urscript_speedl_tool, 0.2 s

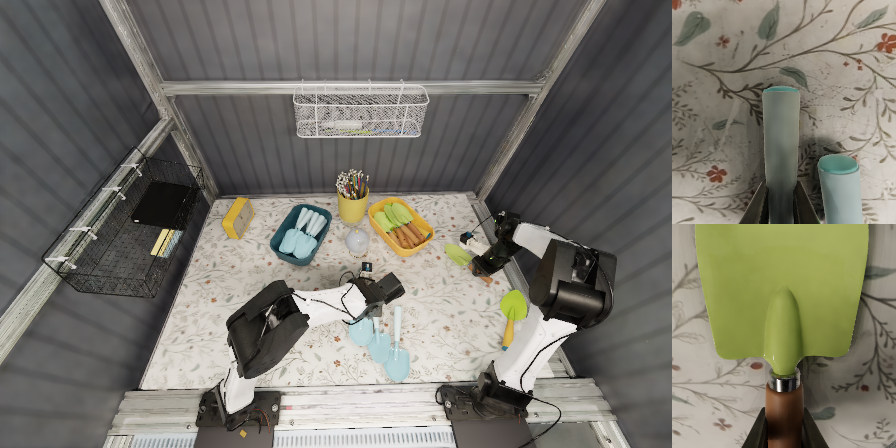R 478 779 420, -4 100 6, 88 1 48, 23. L 76 779 315, 3 91 42, 99 2 -11, 19. Camera 799, -1 78 63, 100 1 0

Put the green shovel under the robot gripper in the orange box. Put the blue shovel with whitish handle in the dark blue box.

speedl(in_tool([0.010, -0.002, -0.136, 0.02, -0.02, 0.00]), a=5) # right
rq_move(255) # right
speedl(in_tool([0.072, -0.007, -0.160, 0.03, -0.03, 0.03]), a=5) # left
rq_move(255) # left
